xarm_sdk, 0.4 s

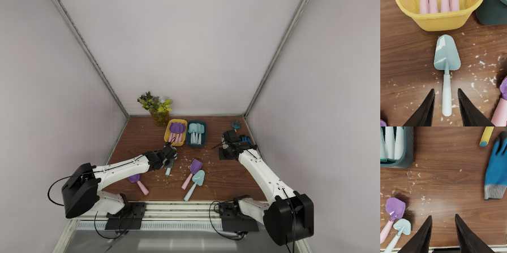R 273 -260 131, 32 0 -95, 1 -100 0, 45. L 264 97 74, 45 -5 -89, -15 -99 -2, 42. Camera -49 -60 800, 64 2 -77, 1 -100 -2
right.set_servo_cartesian([272.9, -260.2, 130.7, -179.9, -18.8, 0.4])
right.set_gripper_position(418)
left.set_servo_cartesian([264.0, 97.2, 74.3, -179.0, -26.8, -9.0])
left.set_gripper_position(392)

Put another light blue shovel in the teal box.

right.set_servo_cartesian([234.3, -212.4, 118.5, -179.8, -18.4, -8.0])
right.set_gripper_position(427)
left.set_servo_cartesian([265.6, 92.3, 29.2, -179.4, -27.3, -9.3])
left.set_gripper_position(401)
